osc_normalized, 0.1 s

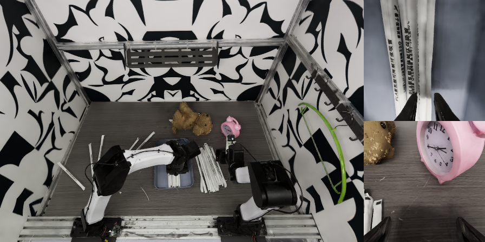R 352 -297 31, 81 -3 -59, -1 -100 3, 84. L 241 -35 33, 17 3 -99, 8 -100 -1, 19. Camera -144 -61 894, 63 0 -78, 0 -100 -1

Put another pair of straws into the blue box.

[0.000, 0.000, 0.000, 0.000, 0.000, 0.000, -1.00, 0.002, 0.008, 0.069, 0.000, 0.014, -0.001, 0.35]
